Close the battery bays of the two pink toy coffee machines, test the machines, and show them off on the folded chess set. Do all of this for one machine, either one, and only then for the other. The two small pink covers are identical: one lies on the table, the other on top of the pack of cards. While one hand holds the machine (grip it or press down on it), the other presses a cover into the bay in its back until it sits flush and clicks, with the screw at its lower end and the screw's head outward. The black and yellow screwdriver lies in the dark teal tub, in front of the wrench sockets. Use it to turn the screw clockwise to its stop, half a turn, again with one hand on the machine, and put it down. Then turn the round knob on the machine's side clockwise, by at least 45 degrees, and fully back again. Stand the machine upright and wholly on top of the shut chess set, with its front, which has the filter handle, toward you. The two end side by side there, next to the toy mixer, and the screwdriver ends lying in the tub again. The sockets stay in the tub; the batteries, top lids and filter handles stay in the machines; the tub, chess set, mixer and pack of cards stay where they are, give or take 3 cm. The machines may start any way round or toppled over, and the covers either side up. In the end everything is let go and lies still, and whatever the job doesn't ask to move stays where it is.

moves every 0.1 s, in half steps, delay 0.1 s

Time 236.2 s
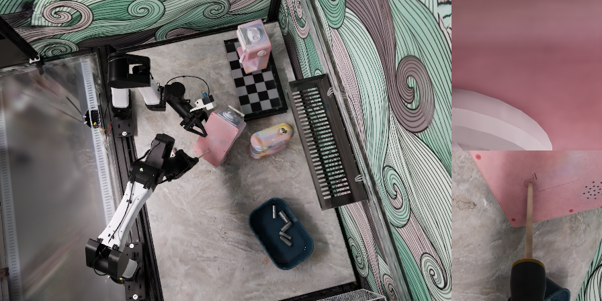C576 R473806312554581524568442544024 L484827343569513429462423449046

R505504507475454471490 L487506494502506500490
R503504508475454471490 L487506494
R503504510475454471490 L487508494502506502490
R502504510475454471490 L487508494502506502490
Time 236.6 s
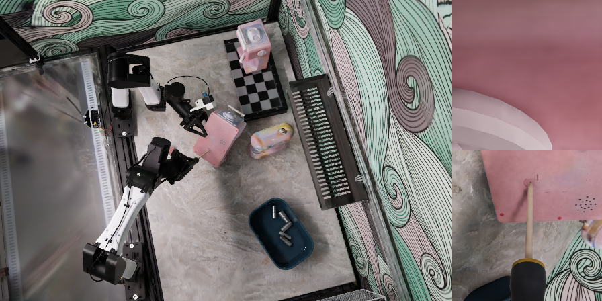C576 R473806312560575528548439563024 L484827343569513429462423449046

R502504510475454471490 L487508494502506502490
R501504508475454471490 L487508494502506502490
R501500508475454471490 L487506494502506502490
R499500506483466478490 L487506494502506500490
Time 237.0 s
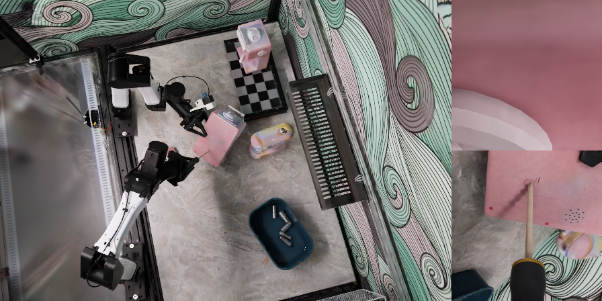C576 R473806313564570533524441577024 L484827343569513429462423449046

R497502507488478488490 L487506494502506500490
R497502507493486493490 L487506494502506500490
R499502506495492497490 L487508494502506502490
R499502504503508508490 L487508494502506502490
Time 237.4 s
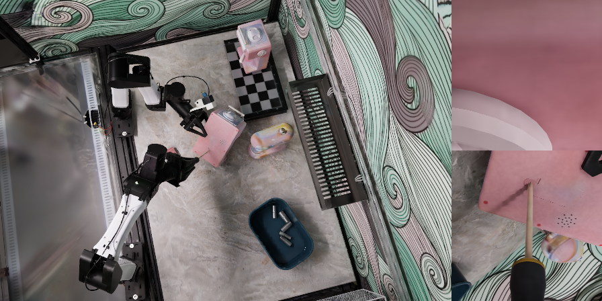C576 R473806313565567536512444582024 L484827343569513429462423449046

R499502504511522517490 L487508494502506502490
R499502504516534526490 L487508494502506502490
R498504502521542531490 L487506494502506500490
R498504502518532524490 L487506494502506500490
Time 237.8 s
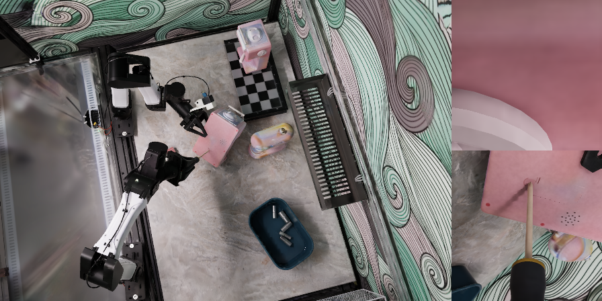C576 R473806313563571532525442578024 L484827343569513429462423449046

R496504503513522516490 L487506494502506502490
R495504505508512511490 L487508494502506502490
R495502505505506507490 L487508494502506502490
R497502505503504506490 L487506494502506500490
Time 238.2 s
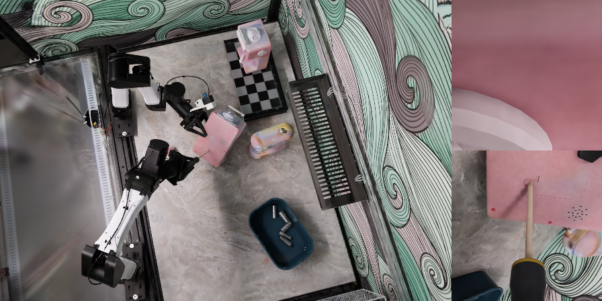C576 R473806313563572530534440573024 L484827343569513429462423449046

R497502505503502506490 L487506494502506500490
R497502507 L487506494502506502490
R497502505 L487508494502506502490
R499502504 L487508494502506502490
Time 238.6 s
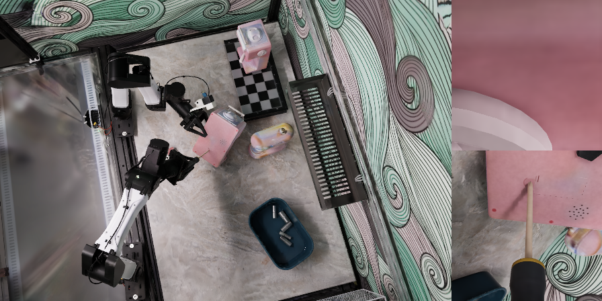C576 R473806313562573529536440572024 L484827343569513429462423449046

R499502504 L487506494502506500490
R499502504 L487506494502506500490
R497502505505510509490 L487506494502506502490
R496502503513524518490 L487508494502506502490
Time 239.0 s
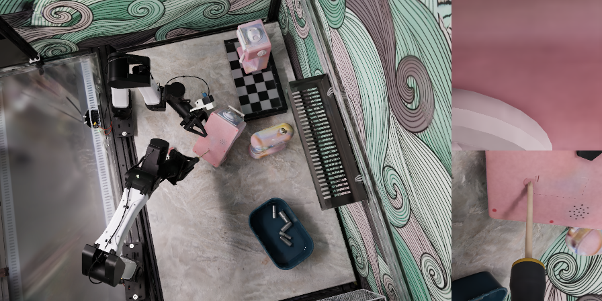C576 R473806313562573529537440571024 L484827343569513429462423449046

R496504503518534526490 L487508494502506502490
R496504501523540529490 L487506494502506500490
R496506501525542531490 L487506494502506500490
R496506501527544532490 L487506494502506502490
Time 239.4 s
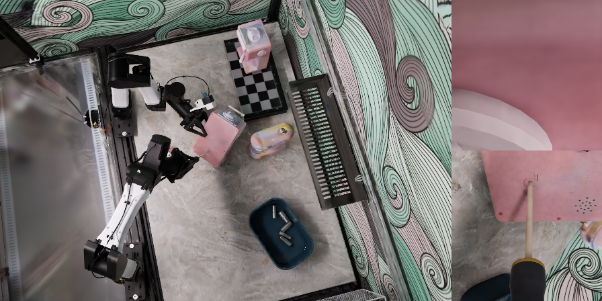C576 R473806313558578524555441559024 L484827343569513429462423449046

R496506501527546532490 L487508494502506502490
R496506501527546532490 L487508494502506502490
R496506501527546532490 L487506494502506502490
R496506503528546534490 L487506494502506500490
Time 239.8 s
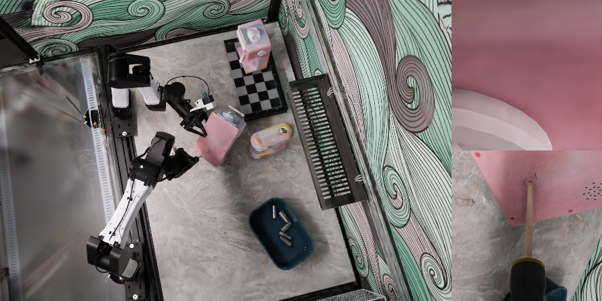C576 R473806313552583520574444538024 L484827343569513429462423449046

R496508503526546535490 L487506494502506500490
R496506503525546533490 L487506494502506500490
R494506503525546533490 L487508494502506502490
R494508503525546533490 L487508494502506502490
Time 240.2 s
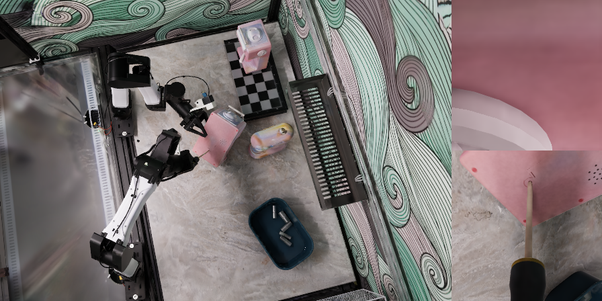C576 R473806313545587519586452516024 L484827343569513429462423449046

R494506503525546533490 L487508494502506502490
R494506503525544533490 L487508494502506502490
R494506503525544533490 L487506494
R494504503523544531490 L487506494
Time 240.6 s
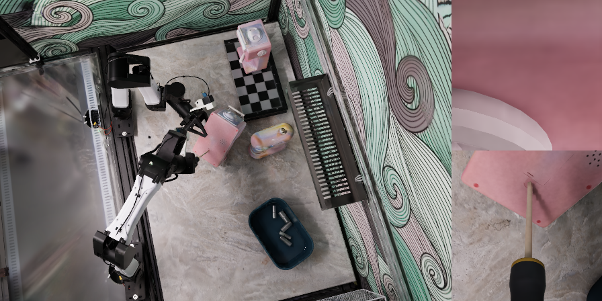C576 R473806313536591520593465490024 L484827343569513429462423449046

R494504503523544531490 L487506494
R494504503523544531490 L487506494
R495504505523544531490 L487506494
R495504505523544531490 L487506494502506500490
